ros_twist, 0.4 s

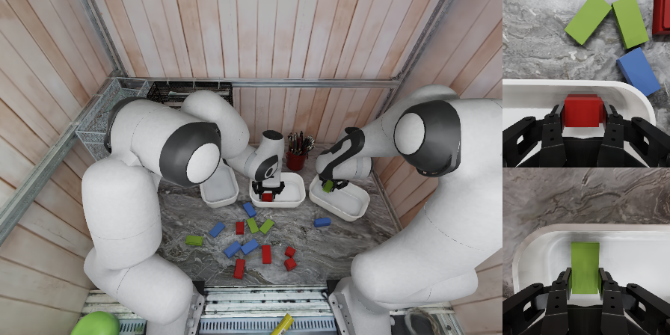R 438 -302 49, -1 1 -100, -60 -80 0, 29. L 385 -19 56, -11 1 -99, 1 100 1, 40. Camera -125 58 879, 63 -1 -77, -1 -100 0

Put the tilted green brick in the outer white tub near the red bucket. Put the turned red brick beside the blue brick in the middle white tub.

right_twist: {linear: {x: 0.000, y: 0.001, z: -0.043}, angular: {x: 0.00, y: 0.00, z: -0.02}}
right_gripper: {position: 0.043}
left_twist: {linear: {x: 0.002, y: 0.001, z: -0.043}, angular: {x: 0.00, y: 0.00, z: 0.00}}
left_gripper: {position: 0.053}
